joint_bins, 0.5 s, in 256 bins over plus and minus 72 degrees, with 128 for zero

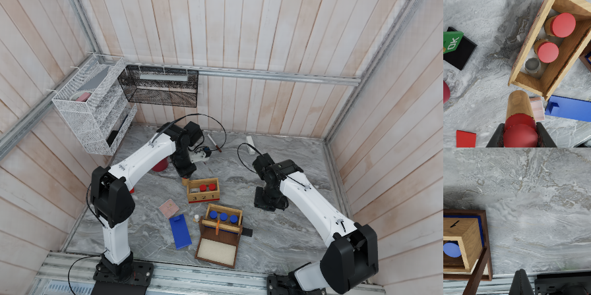R joints 28 86 74 -77 1 35, 225 -185 156, 1 1 -100, -13 -99 -1, 0. L joints -28 111 106 -82 -1 25, 335 129 171, 6 -1 -100, -80 -60 -4, 29. Camera -106 -41 880, 64 4 -77, 9 -100 2

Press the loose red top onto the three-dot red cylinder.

128 128 128 128 128 128 0 124 132 130 128 130 148 49
